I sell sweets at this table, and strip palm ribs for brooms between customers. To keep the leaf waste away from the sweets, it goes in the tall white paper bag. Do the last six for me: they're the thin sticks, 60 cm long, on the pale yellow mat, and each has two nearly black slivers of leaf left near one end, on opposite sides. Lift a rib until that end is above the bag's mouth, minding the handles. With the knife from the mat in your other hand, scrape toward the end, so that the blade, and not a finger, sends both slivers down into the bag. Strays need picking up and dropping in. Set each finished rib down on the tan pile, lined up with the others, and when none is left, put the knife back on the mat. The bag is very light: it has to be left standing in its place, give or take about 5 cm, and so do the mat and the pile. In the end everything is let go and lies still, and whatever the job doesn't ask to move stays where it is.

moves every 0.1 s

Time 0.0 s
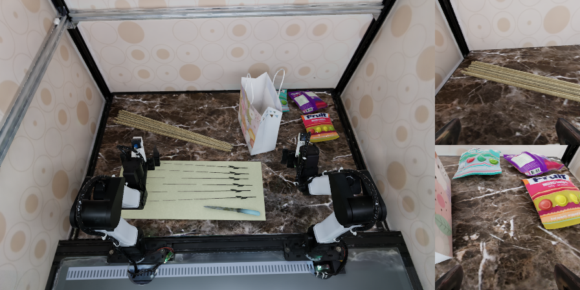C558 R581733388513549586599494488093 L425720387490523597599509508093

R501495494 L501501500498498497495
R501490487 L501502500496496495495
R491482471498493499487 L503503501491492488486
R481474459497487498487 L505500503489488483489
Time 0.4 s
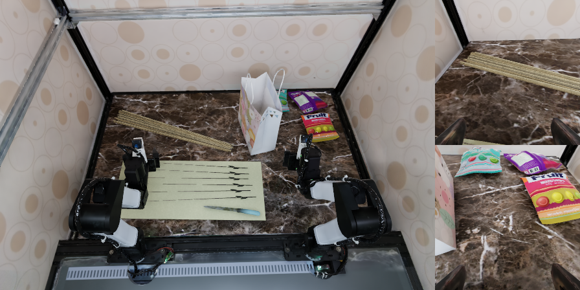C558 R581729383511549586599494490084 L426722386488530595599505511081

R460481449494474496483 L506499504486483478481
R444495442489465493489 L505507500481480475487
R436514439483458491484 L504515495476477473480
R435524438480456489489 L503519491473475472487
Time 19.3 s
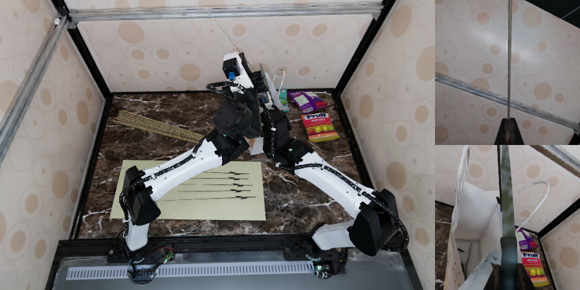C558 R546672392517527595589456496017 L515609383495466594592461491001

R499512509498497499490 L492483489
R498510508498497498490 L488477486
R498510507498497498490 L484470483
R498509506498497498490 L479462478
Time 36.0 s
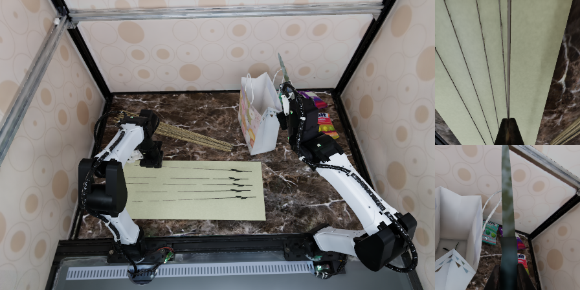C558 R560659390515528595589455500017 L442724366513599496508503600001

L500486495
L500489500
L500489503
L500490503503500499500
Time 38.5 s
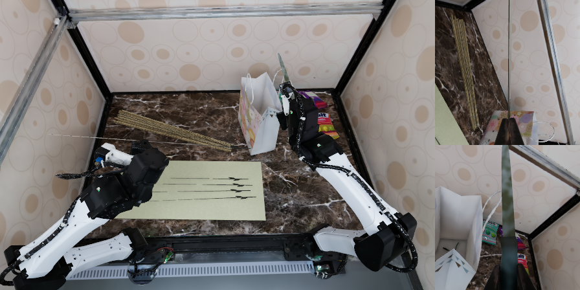C558 R560660390515529595589455500017 L447653352486529595533411532001

L527402508529498515500
L532404510524498514500
L535406512521498513500
L537411514519498514500
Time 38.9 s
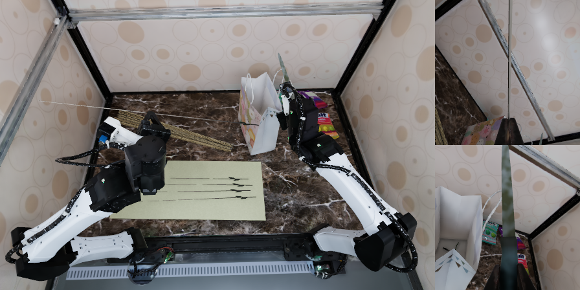C558 R560660390515529595589455500017 L457629354487507599545411512001

L538417516517498515500
L541426518516498517500
L545432520516499518500
L548444522515499520500
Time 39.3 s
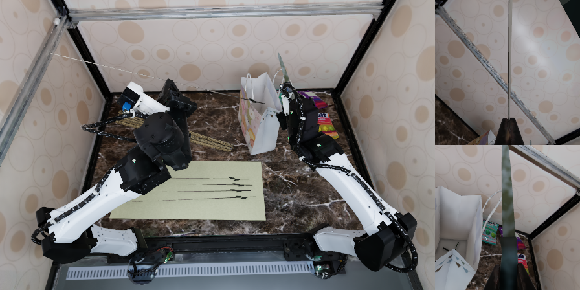C558 R560660390515529595589455500017 L473607362485490598563422501001

L550450523516499520500
L553464524515499521500
L555474525514499522500
R497501500 L552485524512499520500
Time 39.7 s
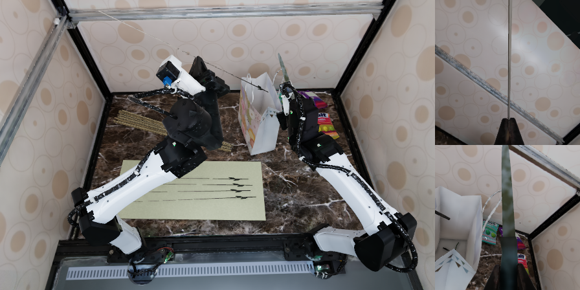C558 R560660390515529595589455500017 L490600370488478597578438495001

R494503500 L549490522512499519500
R488506501 L543495518510499516500
R483508501 L538497516510499513500
R479510502 L531499512508500510500
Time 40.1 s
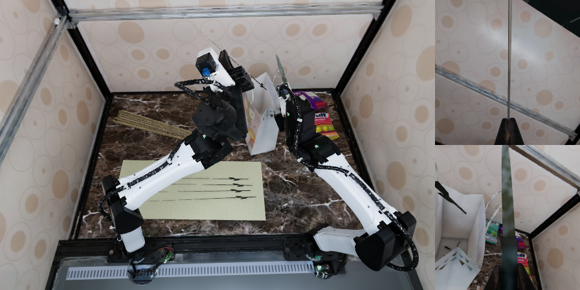C558 R558661389515529595589454500017 L504602376491472596588453494001

R478511504 L526500510508501508500
R482509505 L519499507506501505500
R486506504 L515498506506501503500
R492503503 L510496504505502501500
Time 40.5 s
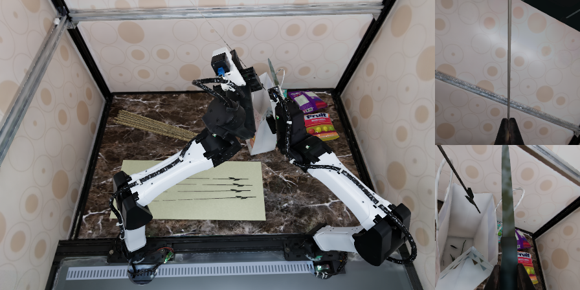C558 R553664389515530594589454500017 L509603378493470595591459494001

R495501503 L508496502505502500500
R495501503 L506496502505502499500
R495501503 L506496502505502499500
R495501503 L506496502505502499500
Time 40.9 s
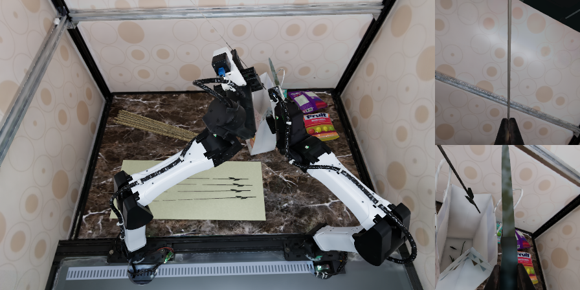C558 R553664389516529594589454499017 L509603378493469595591459493001

R494501503 L507496502504502500500
R495502503 L506497502504501500500
R497500502 L504498501
hold
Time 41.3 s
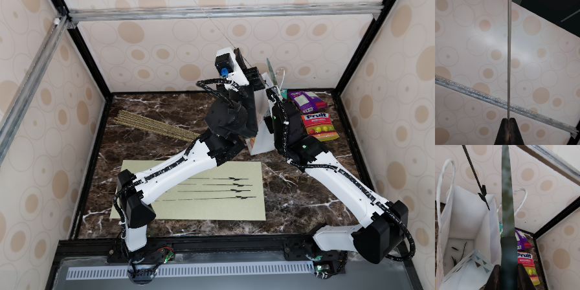C558 R552664390515529595589455499017 L511603379494466594591459491001

hold
hold
hold
hold
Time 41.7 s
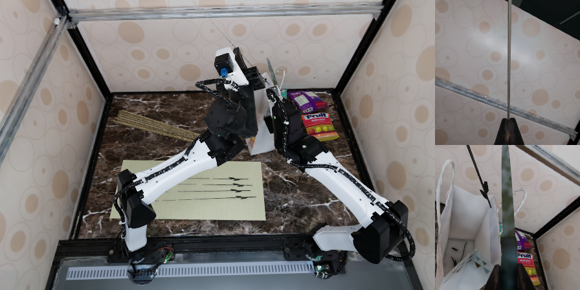C558 R552664390516529595589455499017 L511602379494465594591459490001

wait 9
R490503500 L505513507
R481508500 L510524514
R477512501 L511524514
R480512503 L512521511
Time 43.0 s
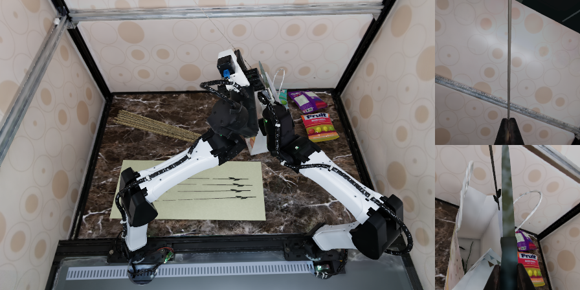C558 R545667390514529595589454501017 L512607382493466594592461492001

R493511505 L508511505
R502510506501503501490 L503503500501502497500
R506513507 L502500499501502497500
R507519508 L502500498501502497500
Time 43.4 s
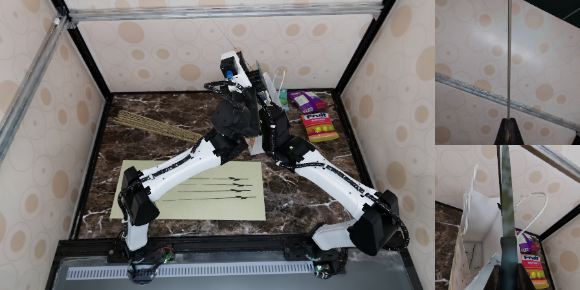C558 R544668391515528595589455499017 L513608383493467594592461493001

R507522508 L501498497501502498500
R506521508 L500495495
R504517507 L498490493
R502515506 L496486490
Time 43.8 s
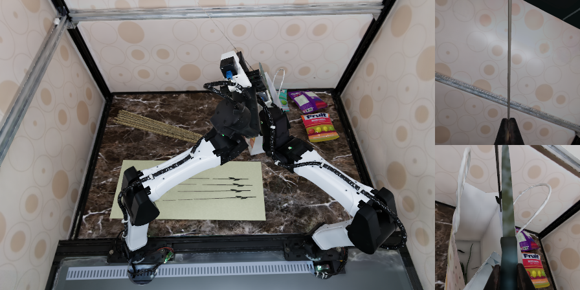C558 R546672393517527595590456497017 L513608383493467594592461492001

R501514505 L492479487
R500514503498497498490 L487472484
R500514503498498498490 L482464479502501497500
R501513502498498498490 L478459474501501497500
